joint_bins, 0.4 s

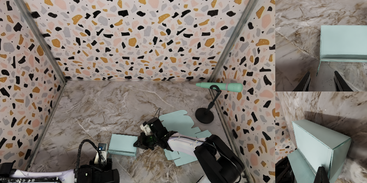R joints 37 95 41 0 -38 53, 224 -7 53, 1 77 -64, -4 -64 -77, 0. L joints -80 64 29 -40 -47 -70, 149 141 78, 75 -5 -66, -7 -100 0, 38. Camera -74 -29 859, 65 2 -76, 2 -100 -1

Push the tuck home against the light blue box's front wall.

128 128 128 128 128 128 0 140 131 121 146 131 141 106
